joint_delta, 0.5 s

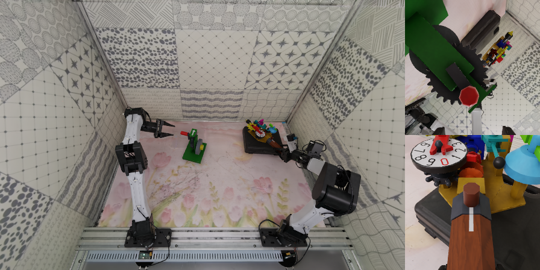R joints -27 99 53 2 -53 -35, 418 -367 128, 75 52 -42, 55 -84 -5, 32. L joints 10 142 140 -93 67 -35, 486 236 197, 13 -92 -38, 67 -20 71, 46. Camera -116 76 888, 64 -1 -77, 0 -100 2

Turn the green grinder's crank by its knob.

R482534480589520509468 L500500502500502500501
